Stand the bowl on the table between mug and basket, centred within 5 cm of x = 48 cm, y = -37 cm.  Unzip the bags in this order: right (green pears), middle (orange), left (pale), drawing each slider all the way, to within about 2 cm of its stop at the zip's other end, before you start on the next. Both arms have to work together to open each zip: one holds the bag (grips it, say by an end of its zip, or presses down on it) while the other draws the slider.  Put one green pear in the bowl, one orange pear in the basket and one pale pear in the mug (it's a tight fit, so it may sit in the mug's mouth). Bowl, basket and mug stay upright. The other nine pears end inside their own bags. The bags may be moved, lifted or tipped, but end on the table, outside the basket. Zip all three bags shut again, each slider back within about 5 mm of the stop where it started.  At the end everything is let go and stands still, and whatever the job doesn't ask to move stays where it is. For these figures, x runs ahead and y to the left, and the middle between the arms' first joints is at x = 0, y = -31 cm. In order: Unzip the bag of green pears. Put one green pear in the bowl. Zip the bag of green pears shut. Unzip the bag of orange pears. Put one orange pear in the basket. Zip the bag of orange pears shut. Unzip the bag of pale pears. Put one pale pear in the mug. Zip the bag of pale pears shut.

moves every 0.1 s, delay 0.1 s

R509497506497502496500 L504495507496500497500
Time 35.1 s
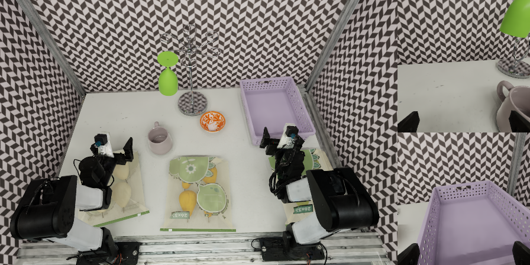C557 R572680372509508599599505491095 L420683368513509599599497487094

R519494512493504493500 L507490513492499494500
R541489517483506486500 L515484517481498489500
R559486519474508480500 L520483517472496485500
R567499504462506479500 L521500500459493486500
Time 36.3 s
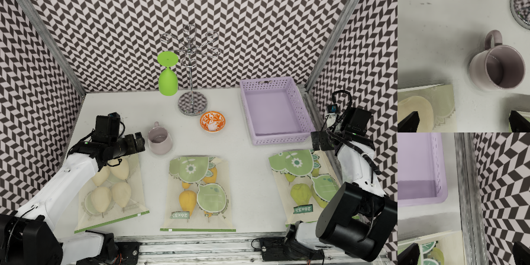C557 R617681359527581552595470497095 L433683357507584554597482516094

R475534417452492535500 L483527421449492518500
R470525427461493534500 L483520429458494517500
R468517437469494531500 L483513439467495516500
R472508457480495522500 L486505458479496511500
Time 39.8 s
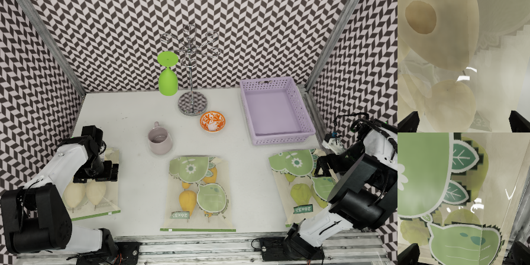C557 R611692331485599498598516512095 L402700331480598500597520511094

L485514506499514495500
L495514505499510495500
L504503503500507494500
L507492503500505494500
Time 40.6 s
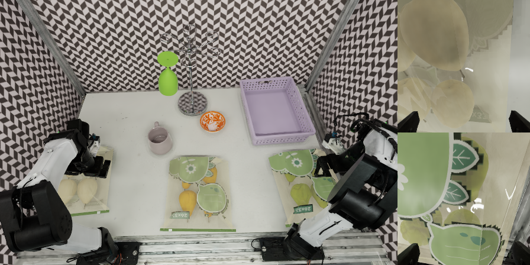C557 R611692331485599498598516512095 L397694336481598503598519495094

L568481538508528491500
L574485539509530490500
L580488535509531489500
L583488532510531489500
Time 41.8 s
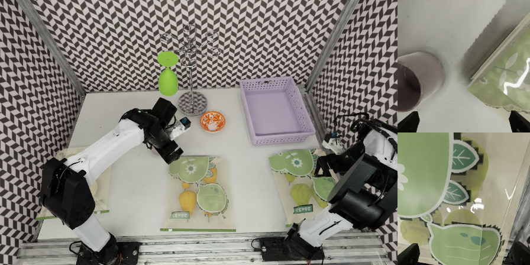C557 R611692331485599498598516512095 L472684354517596522560508420094

L589501473501528489500
L588502469500528489500
L584504462499527489500
L580505456499527489500
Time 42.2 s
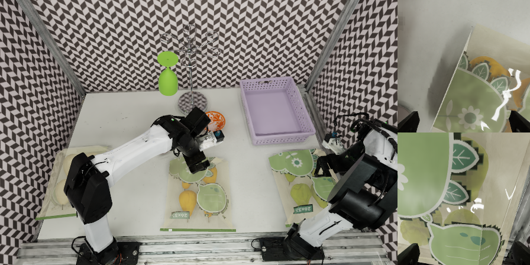C557 R611692331485599498598516512095 L499686345528595516535505406094

L571505455498525489500
L564504457498523490500
L553503464498519491500
L546502468498516491500
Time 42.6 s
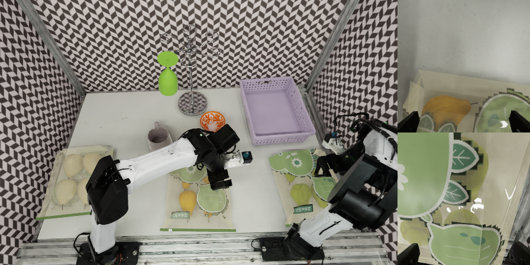C557 R611692331485599498598515512095 L519689330535594506512502401094

L531500480499511492500
L521499491499507493500
L513497499499505494500
L512497501499504494500
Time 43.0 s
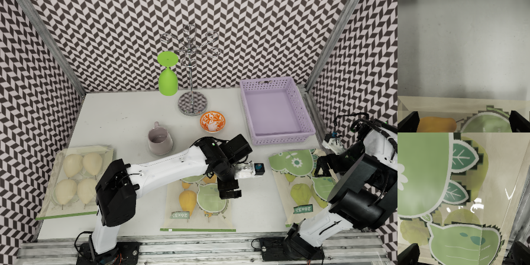C557 R611692331485599498598515512095 L526690323537593502503501400094

L511498501499503494500
L510498501499503494500
L508499501499503495500
L505500500499502497500
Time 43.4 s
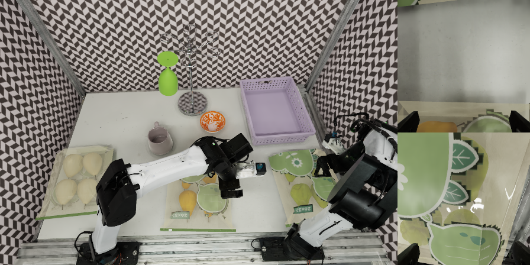C557 R611692331485599498598515512095 L528689323540592501501501400094

L502501500
hold
L499501501
L498501502
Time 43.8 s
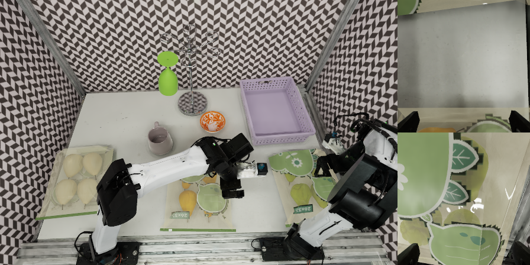C557 R611692331485599498598515512095 L530689323542591500499500400094

L498501501
L498501501
hold
hold
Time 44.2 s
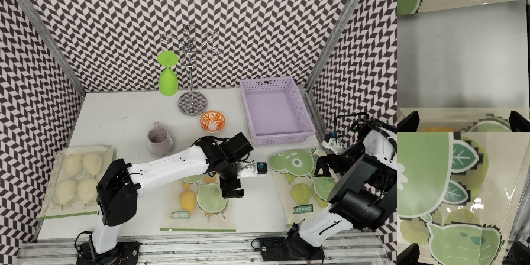C557 R611692331485599498598515512095 L530689323542591500499500400094

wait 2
L497512499
L495523498500500502500
L496538498
L499543500
L503542503
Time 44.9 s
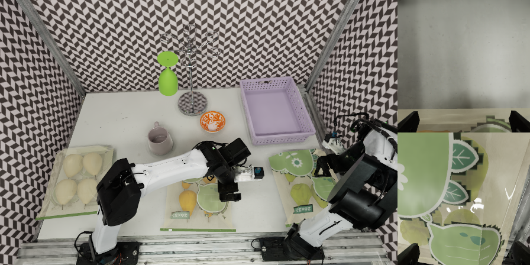C557 R611692331485599498598515512095 L527697322539592498499498400094

L505538504502500498500
R503509497500501500500 L507521505503500497500
R506517494500502500500 L507507506503500496500
R505527494 L495500502503502500500
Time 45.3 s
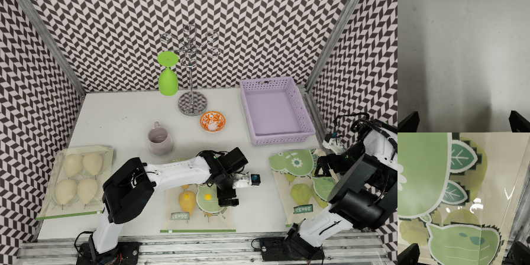C557 R611693330485599498598515511095 L528708322539592498499498400094

R503531497 L483500499502504504500
R502530502 L466500495502508508500
R502529503 L454497493503510511500
R502523503 L444493493503512513500
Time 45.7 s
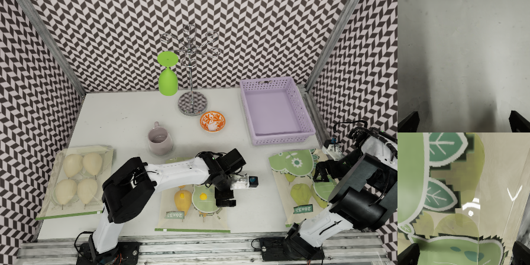C557 R612700329485599499598515509095 L524711321536593497494499400094

R501517502 L443489495504512513500
R490517501499500501500 L443488499505510513500
R481517501 L443490502505507513500
R467517500499502501500 L442491506504504513500
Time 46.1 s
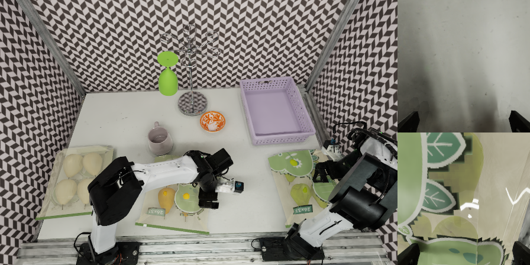C557 R612700329486599500599514509095 L508711320525597495485499401094

R454518501498503503500 L442492509504502513500
R446519500496505504500 L442492511504498512500
R444519499495507505500 L443492512504496511500
R444519497495508505500 L444492513503493509500
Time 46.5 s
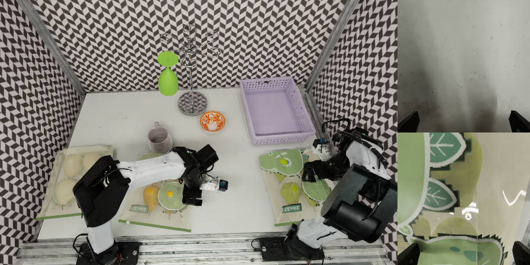C557 R602700330489599504599510510095 L493711323514599497486499401094

R500500500500500500500 L500500500500500500500
R500500500500500500500 L500500500500500500500
R523501498 L507500497
R519502500 L500497498
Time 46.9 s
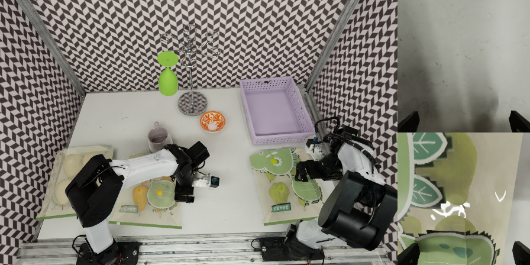C557 R598699330489599505599510507095 L487711326512599498489499401094

R507503502499497500500 L499497498
R500504501498497501500 L498497498
R500504501 L499497498
R500504501 L498497498
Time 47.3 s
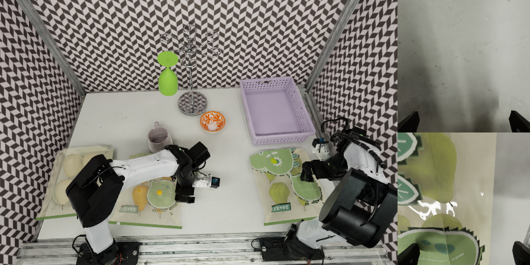C557 R601699330490599506599509507095 L487711325512599498489499401094

R491503503496496503500 L490494499500498501500
R483502505494494505500 L482492501501497502500
R480505505494494505500 L470489503501494504500
R478509504494494505500 L462485506502493504500
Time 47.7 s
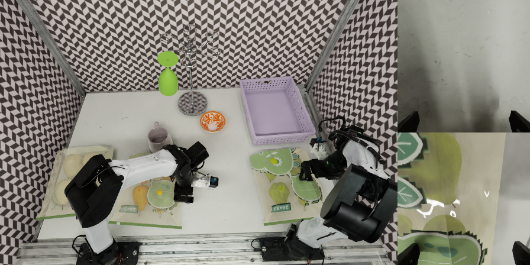C557 R600700331488599502599511510095 L485711326511599498491499400094

R485514500495497504500 L462487508503493504500
R489518499497499503500 L464491508502494504500
R492518498497501503500 L477488504501497504500
R492517497497501503500 L487483501501500503500
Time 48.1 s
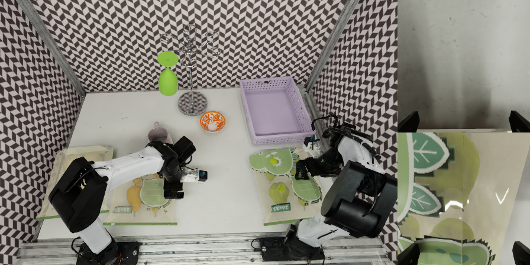C557 R597700332487599499598513514095 L475708329510599500500500400094

R492517496497501503500 L495469498501501503500
R492517496497501503500 L500454500502502502500
R492517496497500503500 L502452501503501501500
R492517496497501503500 L500458499
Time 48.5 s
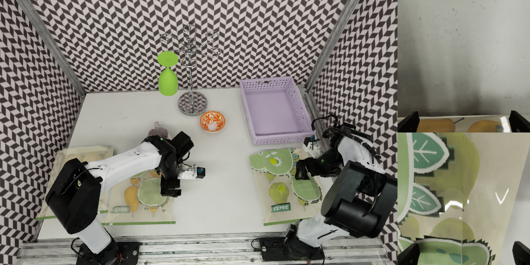C557 R597700332487599499598513514095 L474701329509600499500499400094

R492517496497501503500 L496475494
R492517496497501503500 L495487493500501503500
R492517496497501503500 L496492495
R492517496496501503500 L498492497
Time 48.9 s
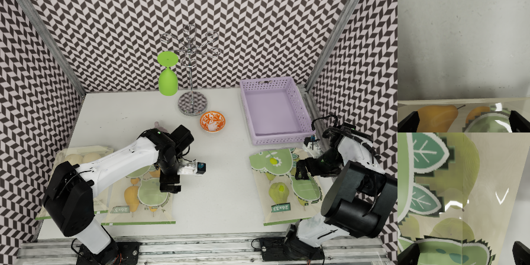C557 R597700332487599499598513514095 L474695329508600499500499400094

R492517496497501503500 L499492498
R492517496497501503500 L500492499
R492517496497501503500 L500492500
R492517496496501503500 L500493501
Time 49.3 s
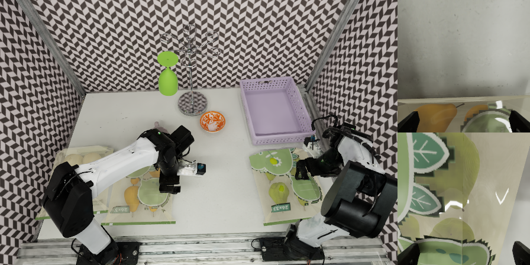C557 R597700332487599499598513514095 L474694328507600500499500400094

R492517496497500503500 L500496502
R492517496497500503500 L501499501
R492517496497501503500 L501500500
R492517496497501503500
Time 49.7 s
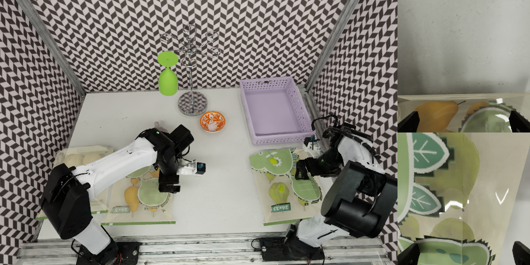C557 R597700332487599499598513514095 L474692329507600501499501400094

R492517496496501503500
R492517496496501503500
R492517496497501503500
R488514495496501503500 L509500498504503502494
R484511493497501503500 L517500495509506505494
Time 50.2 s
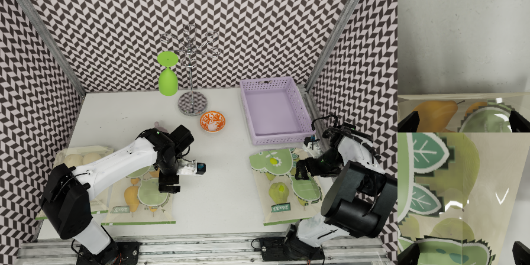C557 R597700332487599499598513514095 L474692328507600501499501400093

R475511493497503503500 L536495488520510506482
R467511493497504503500 L550492484530513507485
R456512492497506503500 L560488478537513502480
R450512492497508504500 L563484477540510497488
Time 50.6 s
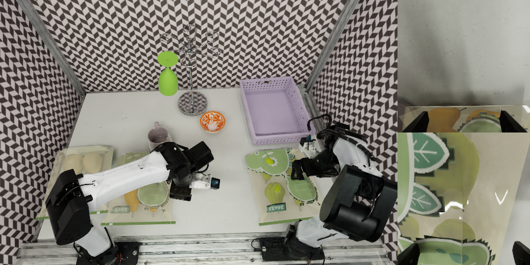C557 R592700332487599500598513514095 L486690320503598519482519403071

R446511491497510504500 L563488478541507491485
R447511491496511503500 L565492479542506486491
R448511492496513503500 L566504479542505481492
R449511492496514502500 L564514479541504478500
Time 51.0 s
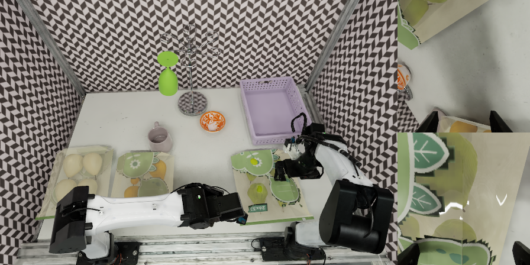C557 R576700331485599501598514510095 L508685307518584552469555422053

R450510493497514502500 L553522477540502474500
R451510494497514501500 L546520474538501469500
R452510496497514501500 L531512477532498470500
R453510497497515501500 L520502481526497471500
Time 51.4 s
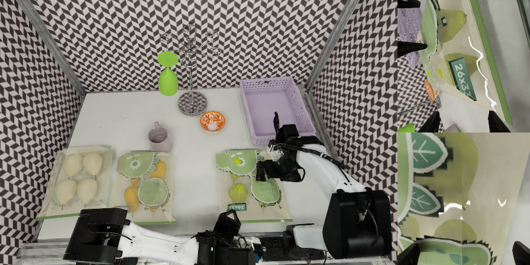C557 R559700330484599501599516504095 L522695295538556574475583451051

R454509499497514500500 L512492494517495477500
R455509500497514500500 L505490502510494484500
R455508503497514499500 L502493507506494491500
R455508504497513499500 L499499507505495496500
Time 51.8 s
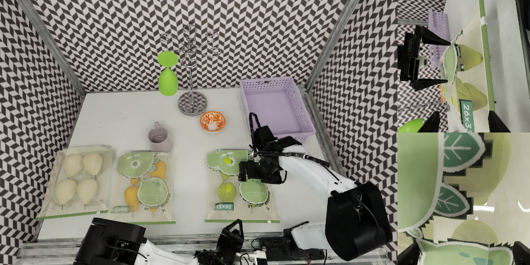C557 R543700329482598501598518497095 L527694290546536581492593464051

R459508505498512499500 L498503506504497498500
R465509504499511499500 L499504505503497498500
R479509503499509500500 L498505504503498499500
R489509501499507500500 L497506504
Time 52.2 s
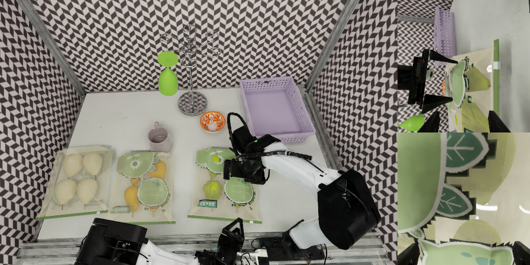C557 R531700330484599501598516489095 L527693291546532583496594466051

R495500501499505500500 L497505503
R495491500499503499500 L498502501
R483487496498501496500
R471485492498499492500
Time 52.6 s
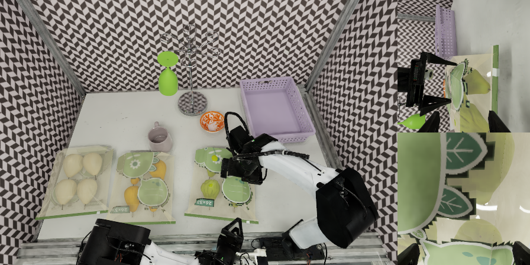C557 R529699330483599501598516486095 L527694292545531584496595468051

R461491487498497488500
R461499484497498485500
R477511488498501487500
R492520493499504490500
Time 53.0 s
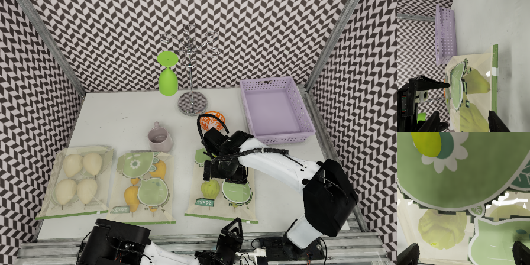C557 R515696327492600499599508494095 L526694292545531584496595468051

R510528491497505490500
R518534488494504488500
R523539484492503486500
R528546480489502483500
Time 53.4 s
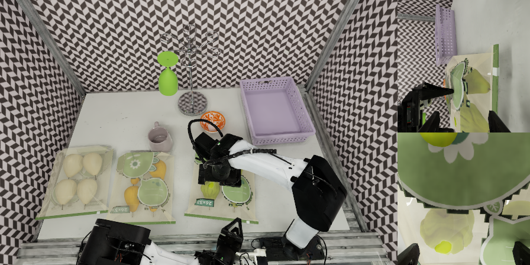C557 R513698325496600498600504492095 L526694292545531584496595468051

R527545480489501484500
R525543480489501485500
R525540481489501486500
R525540481489501486500
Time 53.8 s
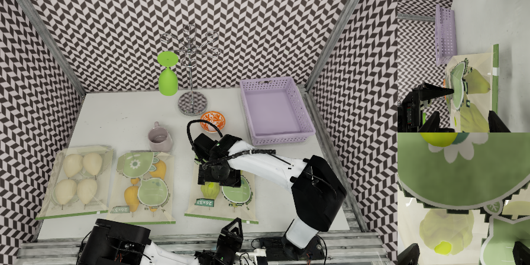C557 R513698325497600499600503492095 L526694292545531584496595468051

R525540480489501486500
R525540481489502486500
R525540480489502486500
R525540480489501486500
R525540481489501486500 L505506499
R525540481489501486500 L510513498
R525540480489501486500 L520526496499499500495
R525540480489502486500 L529535494499499498495
R525540481489502486500 L531531494498499496493
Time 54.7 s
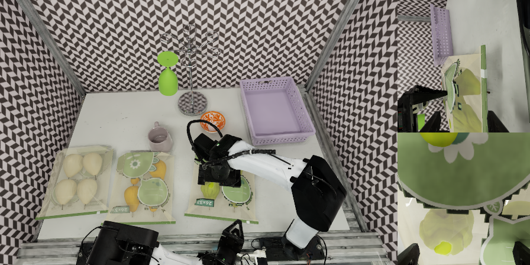C557 R513698325497600499600503492095 L528700291543532584492595469047

R525540481489501486500 L525523495498498494493
R525540481489501486500 L520508504498498493493
R525540481489501486500 L518499511498499493493
R525540481489502486500 L515496519498499494493
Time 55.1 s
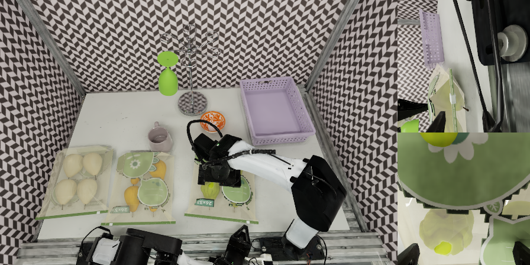C557 R513698325497600499600503492095 L534709290543532585492595469038

R525540481489502486500 L514498521498500495500
R525540480489501486500 L511500514499501497500
R525540480489501486500 L509501505499502498500
R525540480489501486500 L506503499499502499495
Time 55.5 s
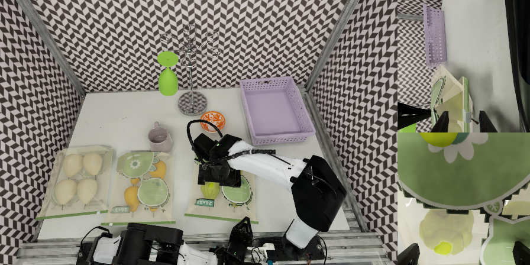C557 R513698325497600499600503492095 L536707297542531585496595468032

R525540481489501486500 L505505498499502499495
R525540481489501486500 L504505499499501499493
R525540480489501486500 L504505499499501499493
R525540481489502486500 L503504499499501500493
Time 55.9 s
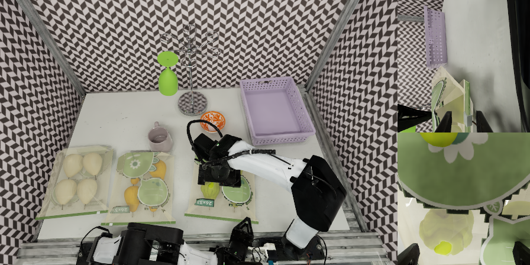C557 R513698325497600499600503492095 L537707297543531585496595468024

R525540481489502486500 L503502499499501499493
R525540480489501486500 L502500500499500499493
R525540480489501486500 L502499500500500499493
R525540481489501486500 L501499500500500500494
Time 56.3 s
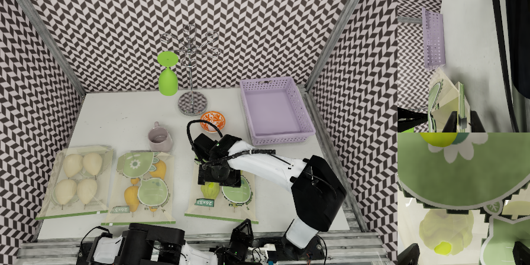C557 R513698325497600499600503492095 L537708296544531584496594467014

R525540481489501486500 L501499500500500500495
R525540480489501486500 L501499500500500500495
R525540480489502486500 L500499500500500500495
R525540481489502486500 L500499500500500500495
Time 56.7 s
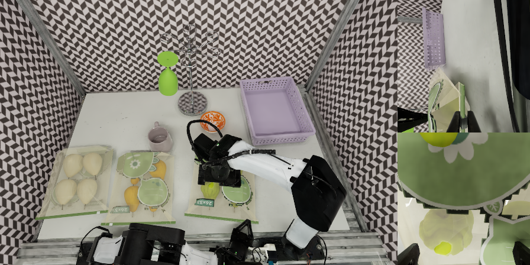C557 R513698325497600499600503492095 L537708296544531584496594467008

R525540481489501486500 L500500500500500500495
R525540481489501486500 L493500501500500500506
R525540480489501486500 L486500502
R525540480489501486500 L487500502
R525540481489501486500 L487500501
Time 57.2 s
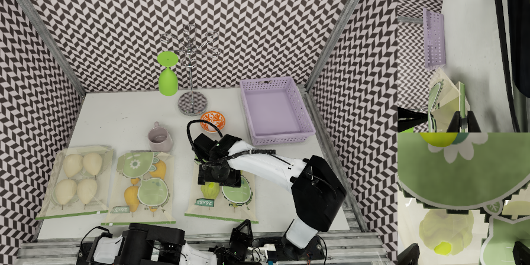C557 R513698325497600499600503492095 L537708296544531584497594467008

R525540480489501486500 L491500501
R524540481489501486500 L491500501
R525540481489502486500 L491500501
R525540481489501487500 L492500501
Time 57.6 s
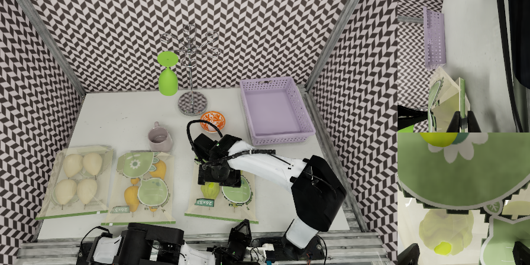C557 R513698325497600499600503492095 L536708297544531584497594467008

R525540481489501487500 L493500501
R524540480489501487500 L495500500
R524540480489502486500 L497500500
R525540481489502486500 L498500500
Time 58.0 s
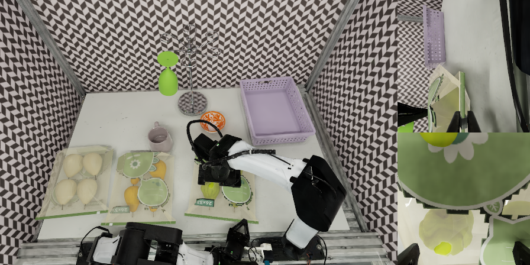C557 R513698325497600499600503492095 L535708297544531584497594467008

R525540481489501487500
R524540481489501487500
R524540480489501487500
R525540480489502487500
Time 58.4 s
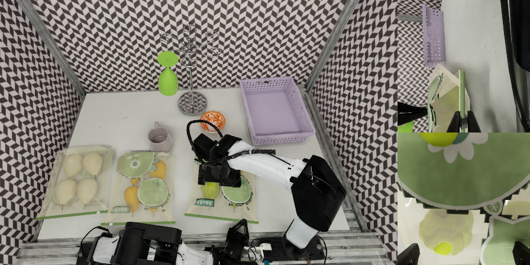C557 R513698325497600499600503492095 L534708297544531584497594467008

R525540480489502487500
R525540481489502486500 L488500502500500500490
R525541480489501486500 L477500503
R525541480489501486500 L459500505
